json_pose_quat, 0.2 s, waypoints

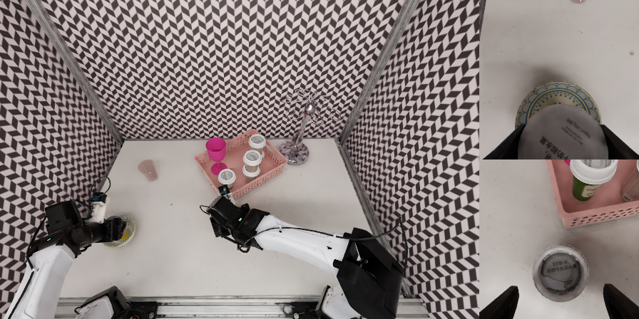R 269 -12 106, 55 22 -80, 38 -93 0, 84. L 242 382 103, 57 2 -82, 4 -100 1, 67. Camera -44 -55 793, 64 1 -77, 0 -100 -1
{"right": {"position": [0.269, -0.012, 0.106], "rotation": [0.059, -0.932, -0.184, -0.308], "gripper": 0.084}, "left": {"position": [0.242, 0.382, 0.103], "rotation": [0.002, -0.955, -0.023, -0.296], "gripper": 0.067}}

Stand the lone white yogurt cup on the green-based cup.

{"right": {"position": [0.279, -0.006, 0.081], "rotation": [0.056, -0.933, -0.185, -0.304]}, "left": {"position": [0.246, 0.383, 0.086], "rotation": [0.004, -0.952, -0.018, -0.304], "gripper": 0.064}}
